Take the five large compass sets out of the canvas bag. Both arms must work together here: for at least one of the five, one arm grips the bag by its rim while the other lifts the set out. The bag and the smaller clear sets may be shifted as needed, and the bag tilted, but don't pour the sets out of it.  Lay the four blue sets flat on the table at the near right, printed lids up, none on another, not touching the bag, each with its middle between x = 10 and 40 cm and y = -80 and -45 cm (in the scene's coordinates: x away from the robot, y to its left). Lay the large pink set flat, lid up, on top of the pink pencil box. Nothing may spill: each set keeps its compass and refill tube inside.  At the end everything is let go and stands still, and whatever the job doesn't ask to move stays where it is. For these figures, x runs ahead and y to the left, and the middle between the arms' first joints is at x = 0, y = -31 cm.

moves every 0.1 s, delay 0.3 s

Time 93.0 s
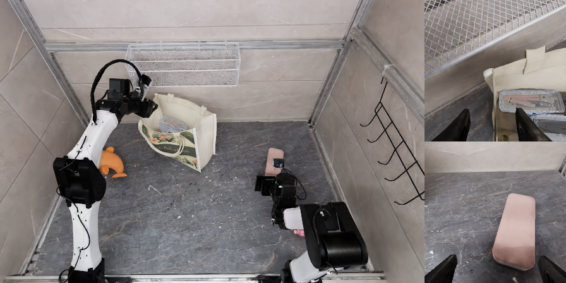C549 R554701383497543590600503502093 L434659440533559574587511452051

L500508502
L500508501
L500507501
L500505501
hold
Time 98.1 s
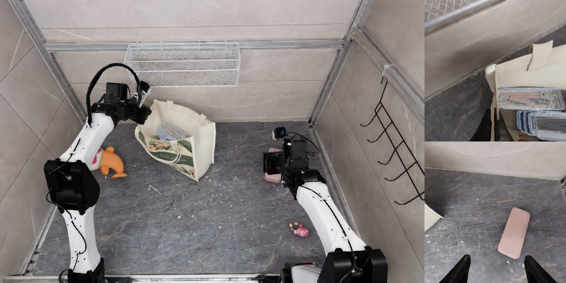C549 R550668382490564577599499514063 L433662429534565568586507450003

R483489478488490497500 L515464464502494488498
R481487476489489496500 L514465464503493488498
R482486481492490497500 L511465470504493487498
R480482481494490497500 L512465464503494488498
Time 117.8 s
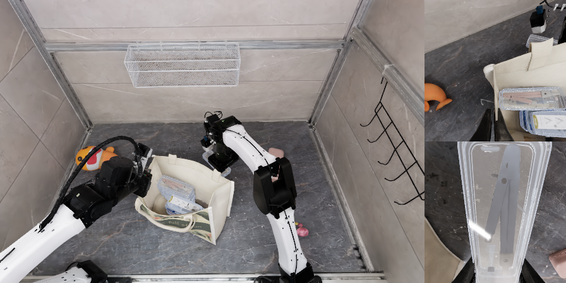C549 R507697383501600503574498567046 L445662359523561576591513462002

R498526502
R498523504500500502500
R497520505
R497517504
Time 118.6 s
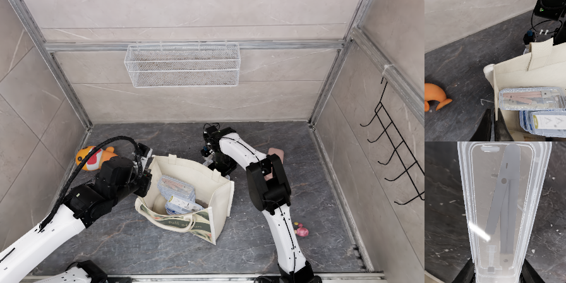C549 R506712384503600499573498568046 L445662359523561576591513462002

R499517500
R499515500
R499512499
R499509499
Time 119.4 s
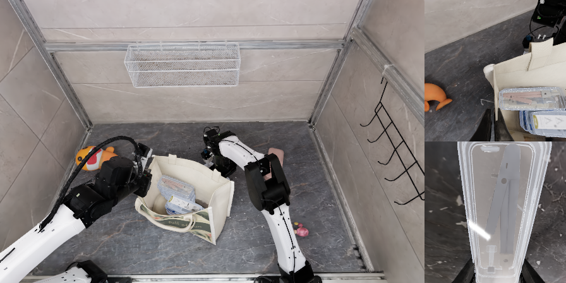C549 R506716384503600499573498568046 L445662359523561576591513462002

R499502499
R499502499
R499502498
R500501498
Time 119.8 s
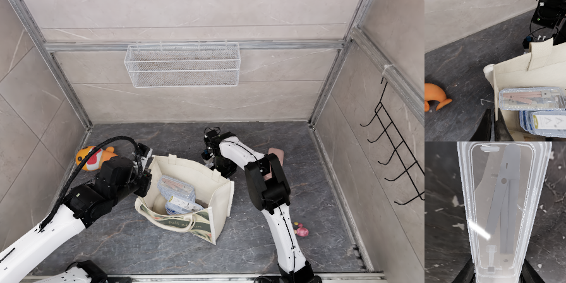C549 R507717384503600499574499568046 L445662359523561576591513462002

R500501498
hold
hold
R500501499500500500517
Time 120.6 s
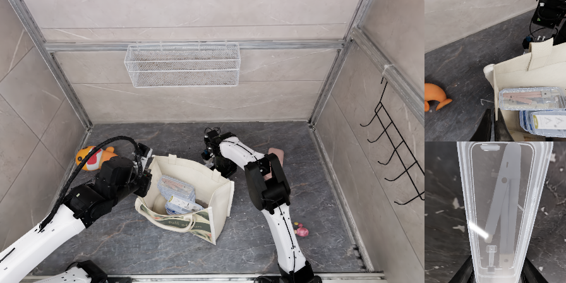C549 R507718384502600499574500568056 L445662359523561576591513462002

R499498502
R499482502
R499467502
R499447502503500501500
R499433500504500502500
R501422496508500504500
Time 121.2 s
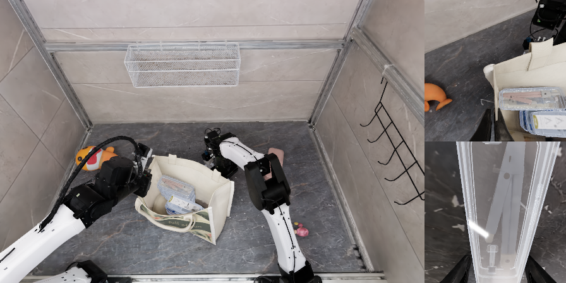C549 R507717383502600498574500568062 L445662359523561576591513462002

R502410495513500507500
R502426494512500506500
R501424497515500508500
R500425498516500508500
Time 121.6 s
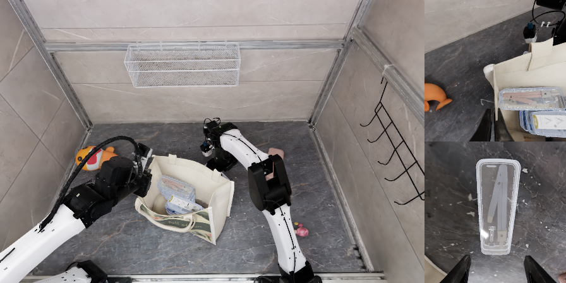C549 R506703385500600502574499568062 L445662359523561576591513462002

R500418498518500510500
R499407498521500511500
R500426498517500509500
R497429489516498509500
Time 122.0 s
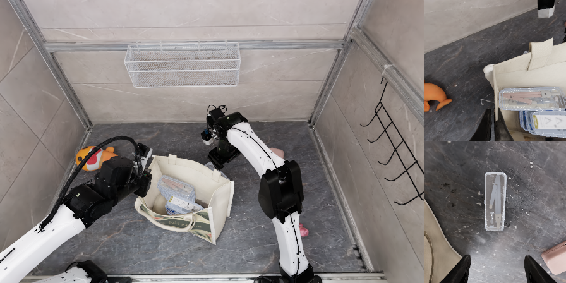C549 R506684384493599514574496567062 L445662359523561576591513462002

R495432481514497509500
R490440471511495508500
R485442462510493509500
R483451455508492508500
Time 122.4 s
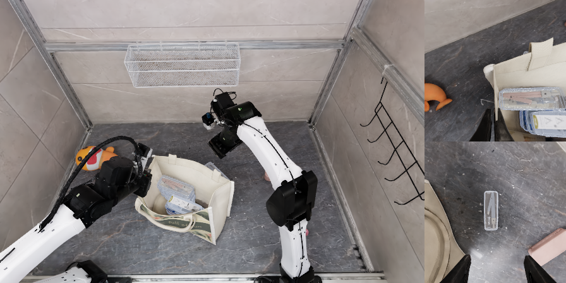C549 R506664385485594529574491567062 L445662359523561576591513462002

R488464465505494506500
R489477464502494505500
R488485462500494504500
R485487455499493504500
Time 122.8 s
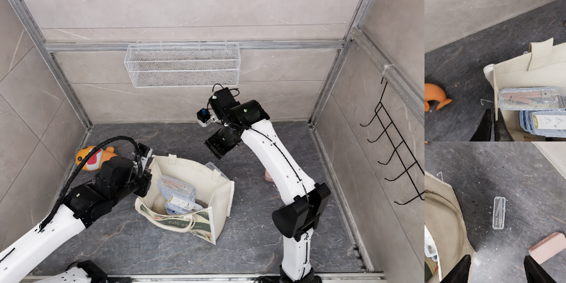C549 R501650375476590535569491572062 L445662359523561576591513462002

R487483462500495505500
R488481462500495505500
R489483460500495505500
R486486454498493504500
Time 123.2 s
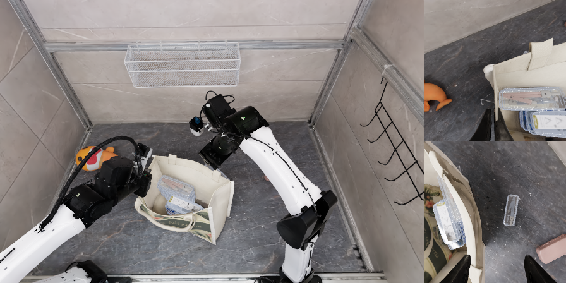C549 R496649364472591531563493578062 L445662359523561576591513462002

R489487461499495505500
R489495465498495502500
R489506467496495499500
R486512465495494497500
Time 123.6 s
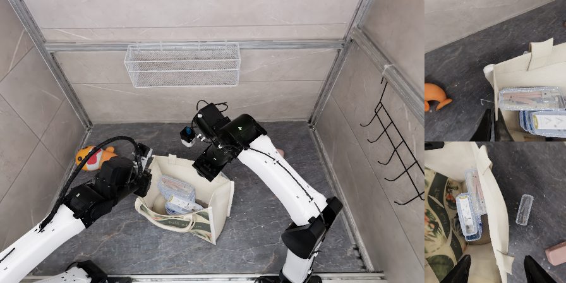C549 R491647353469591526556495583062 L445662359523561576591513462002

R489522475494495494500
R493529487493496492500
R495536496493498490500
R495543499492497487500
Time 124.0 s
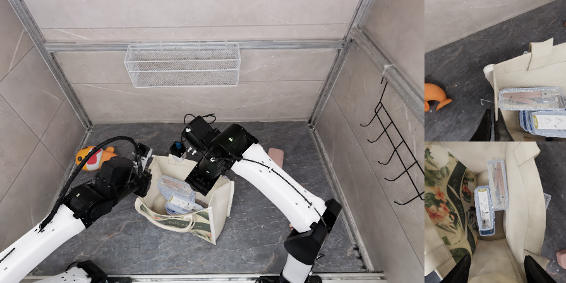C549 R487651343470594518548498588062 L445662359523561576591513462002

R496545498492496486500
R497542497493495487500
R499538496494495489500
R499532496495495491500
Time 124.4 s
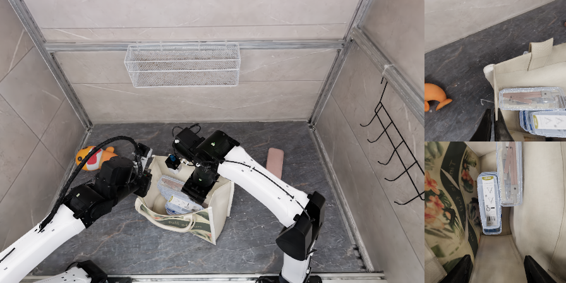C549 R485664341481598509546501589062 L445662359523561576591513462002

R498526497497495493500
R497521498498495495500
R498517498498495496500
R498511498499496497500
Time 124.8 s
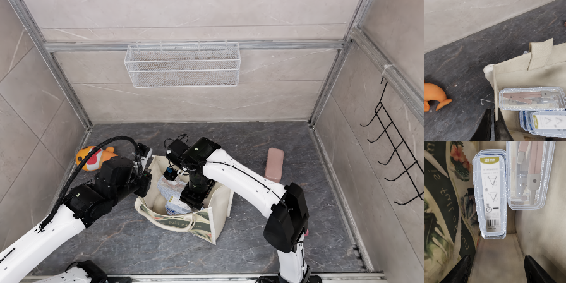C549 R485677340493600499543504590062 L445662359523561576591513462002

R498509498499497498500
R498508497499497499500
R497509496498497500500
R497510495497497500500
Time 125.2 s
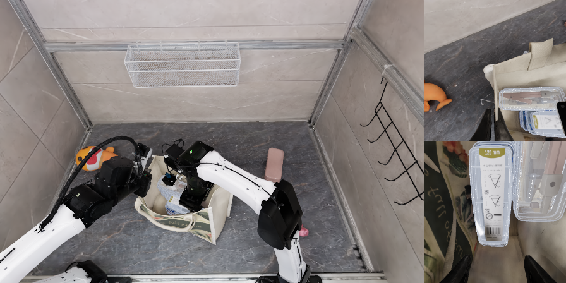C549 R485682340498600496540505592062 L445662359523561576591513462002

R496510495497496501500
R496510495497496501500
R497506496498497501500
R498503497
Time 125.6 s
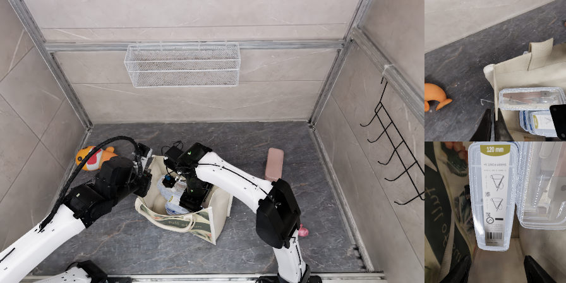C549 R484685340498600494538506592062 L445662359523561576591513462002

R498501497
R499501497
R499501497
R499501498
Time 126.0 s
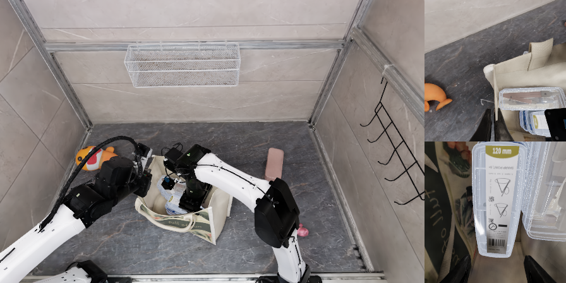C549 R483687340498600492536508593062 L445662359523561576591513462002

R499500498
hold
R499502497498500501500
R499504497496500502500
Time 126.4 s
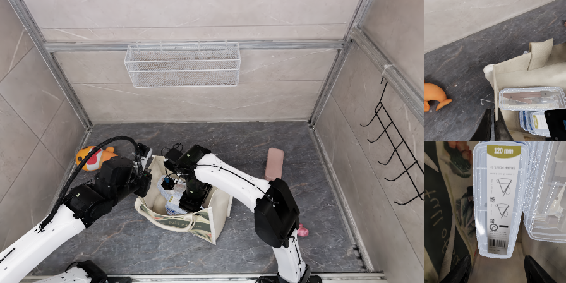C549 R483687339497600492535508593062 L445662359523561576591513462002

R499508498497500501500
R499510500
R500509501
R500508502
R500507503
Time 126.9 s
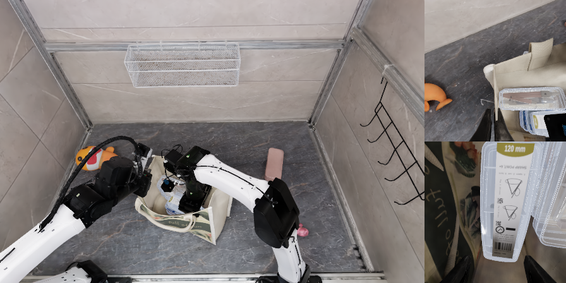C549 R483688338497599489535511593062 L445662359523561576591513462002

R499508503
R500506503
R500506503502501500500
R501506502504501499500
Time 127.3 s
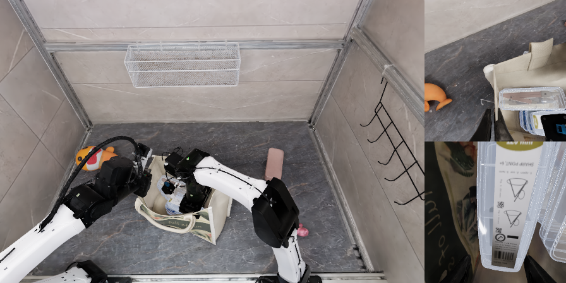C549 R483691338497599489535512593062 L445662359523561576591513462002

R502504502503501498500
R501500502503501499500
R500497501
R500497501
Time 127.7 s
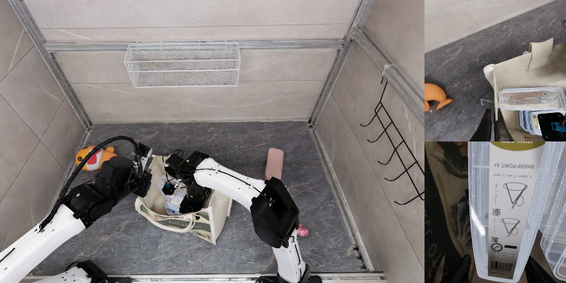C549 R483694338497599490534511593062 L445662359523561576591513462002

R500497501
R500497500
R500497500
R500497500
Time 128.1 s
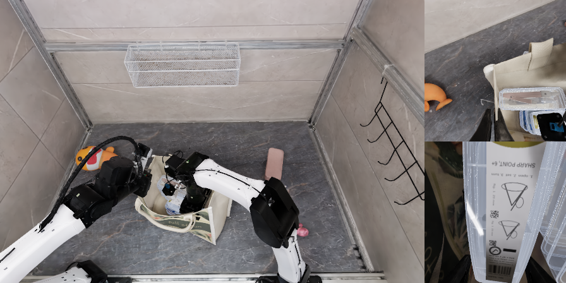C549 R483694339498600491534509594062 L445662359523561576591513462002

R500497500
R500497499
R500497499
R500497499
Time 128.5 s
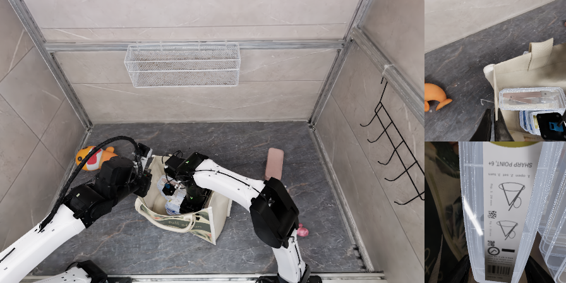C549 R483694339498600492535508593062 L445662359523561576591513462002

R500497499
R500497499
R500497499
R500498499
hold
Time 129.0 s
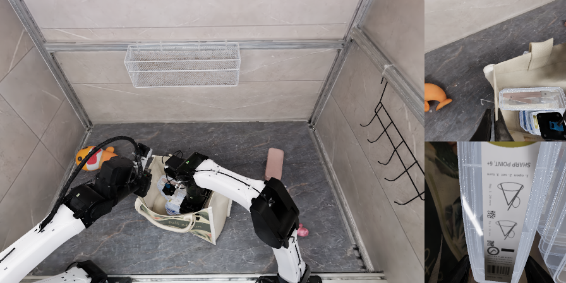C549 R483694339498600492535508593062 L445662359523561576591513462002

hold
hold
hold
R500500499503500498494
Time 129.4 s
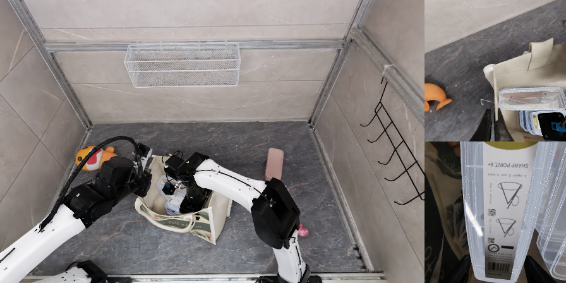C549 R483694339498600493535508593062 L445662359523561576591513462002

R500500500506500496494
R501501501506500496487
R501501501504500497487
R501502502502501498487
R502503502502501499487
R502503502502501499494
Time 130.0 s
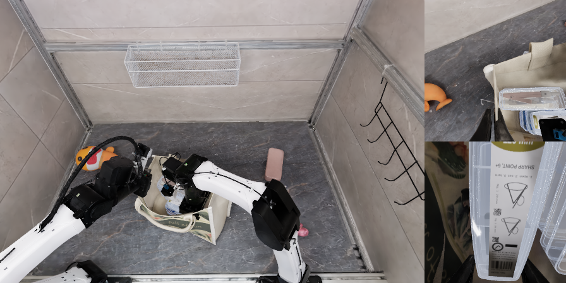C549 R483693338500600496535504594051 L445662359523561576591513462002

R501503502501500499494
R501503502501500498494
R501502502501500498504
R501502502
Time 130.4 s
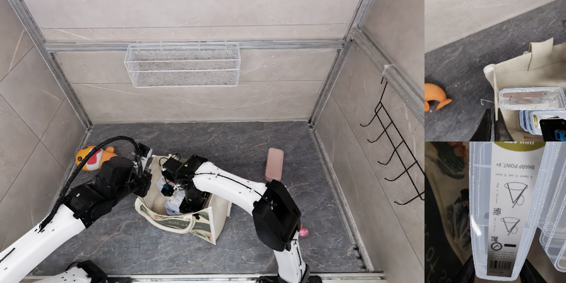C549 R483693338499600497535503594049 L445662359523561576591513462002

R501502501
R501502501
R501502501
R499501497497495501500
R497499494494490503500
R495497491491485505500
R494496488488481506500
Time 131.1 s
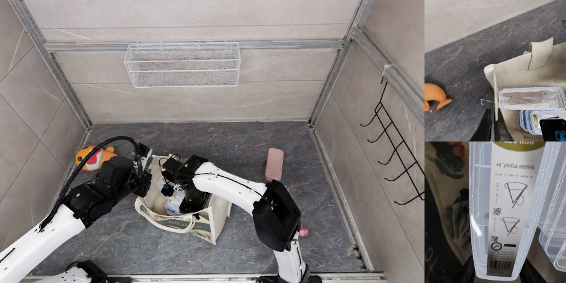C549 R483693338500600498535502594049 L445662359523561576591513462002

R495496488489485506500
R496498490491490505500
R498483491493494506500
R499468491493496508500
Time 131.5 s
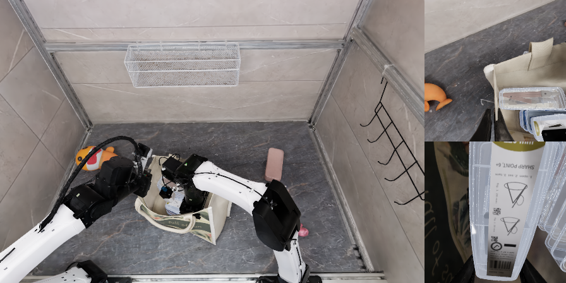C549 R482693338498600495525505597049 L445662359523561576591513462002

R500451492495498511500
R501439494497500513500
R505439501503507513500
R509441507507513513500
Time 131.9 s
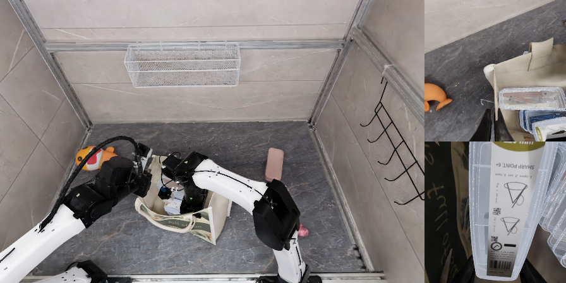C549 R482690337497600492520508598049 L445662359523561576591513462002

R512447510509519512500
R512449512510522512500
R511447511511523513500
R511444512512524514500
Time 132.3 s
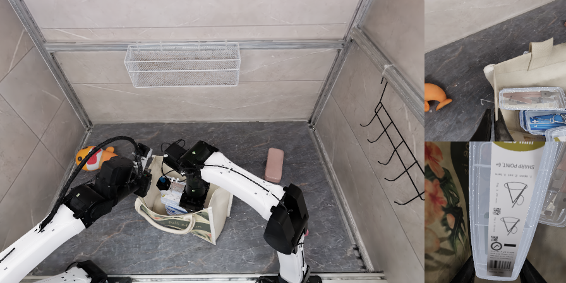C549 R482675336487599496524507597049 L445662359523561576591513462002

R511437513513522517500
R512433513514520520500
R515445525513517517500
R519459537511516513500
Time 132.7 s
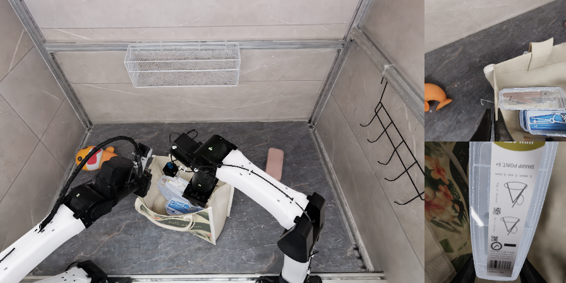C549 R486661337480598508542501591049 L445662359523561576591513462002

R519471546510515510500
R518483549508512506500
R515490550508510505500
R512494553508508504500
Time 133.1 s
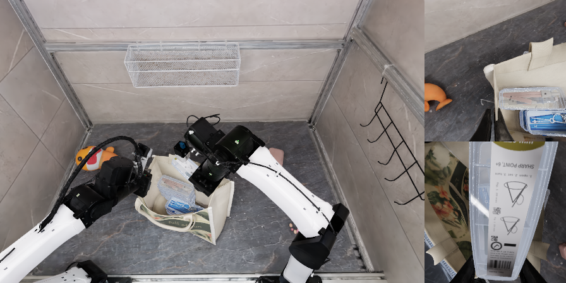C549 R491647343470593522556498583049 L445662359523561576591513462002

R506495544507505503500
R505494546508504503500
R507493548509504503500
R512494554509506503500
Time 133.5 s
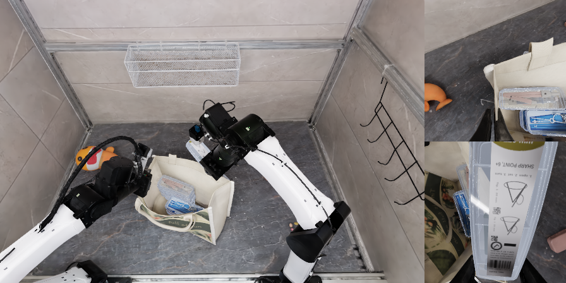C549 R498647355473592528567496574049 L445662359523561576591513462002

R509494546508504503500
R507502544507503502500
R507509542505503501500
R509514546504503500500
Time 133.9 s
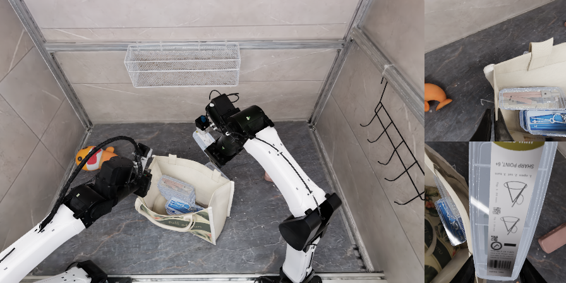C549 R502648366477592532571494570049 L445662359523561576591513462002

R508510541504503501500
R505516534502501500500
R502521527500499499500
R502529526498499497500
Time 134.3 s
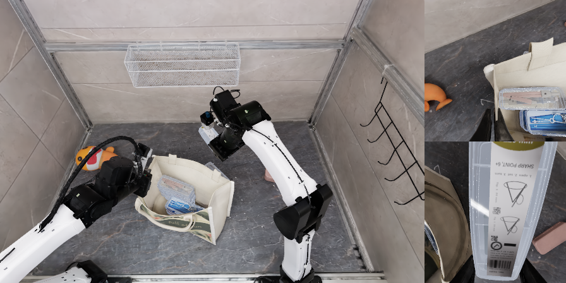C549 R505654375482593531574493567049 L445662359523561576591513462002

R503525524
R503531520497499497500
R503533516495498497500
R502540514493497496500
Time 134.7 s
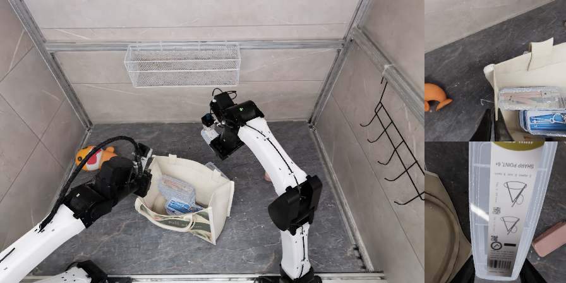C549 R506662379486596525574493567049 L445662359523561576591513462002

R503535514494498497500
R504537512493498497500
R504537511493498497500
R504543511492498496500
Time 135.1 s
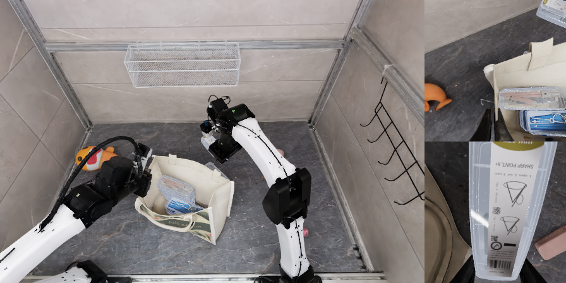C549 R506673381491598517573495568049 L445662359523561576591513462002

R504536510493498497500
R504539509494498497500
R505539509495498498500
R505542509495499498500
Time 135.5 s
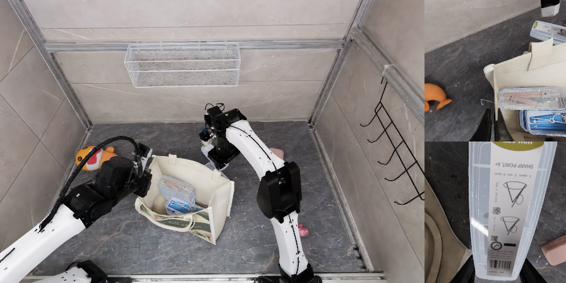C549 R506685381497600507571497570049 L445662359523561576591513462002

R504533510497499499500
R503531511
R503527510
R503526510
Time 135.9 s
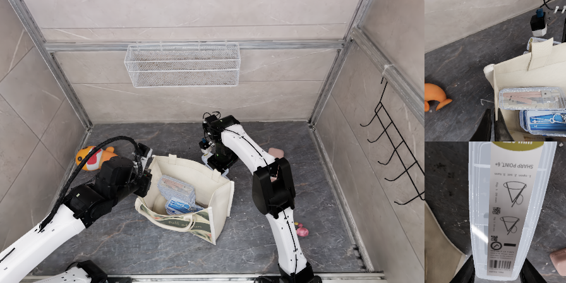C549 R506696380502600499570500571049 L445662359523561576591513462002

R503523511
R502518513502500503500
R501513513502500503500
R502513511
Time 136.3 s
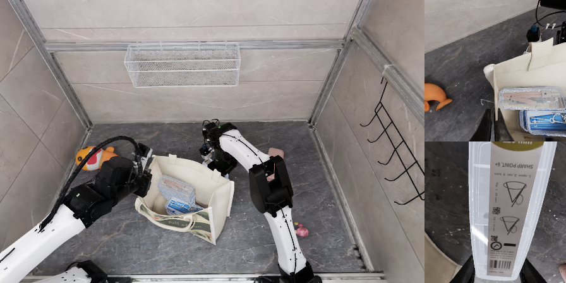C549 R507704380503600496570500571049 L445662359523561576591513462002

R504515509
R505516508
R505516508
R504516509
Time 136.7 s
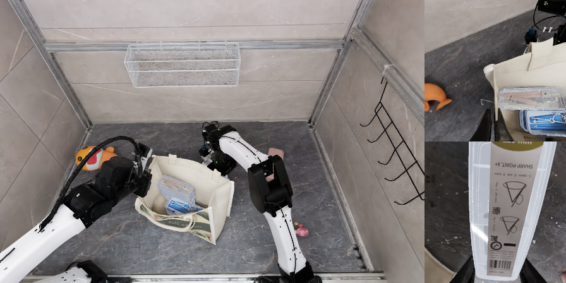C549 R506707381503600498570499571049 L445662359523561576591513462002

R504514509
R505512508
R505509508
R505507508
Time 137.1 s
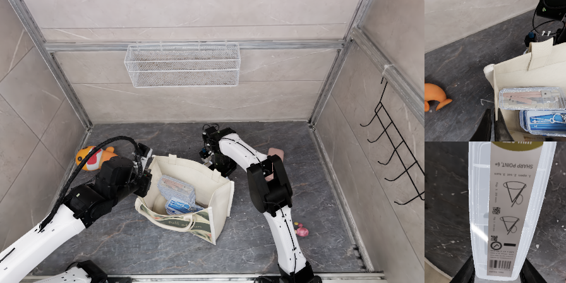C549 R506710381503600498570500571049 L445662359523561576591513462002

R505506508
R505506507
R504506506
R502504504
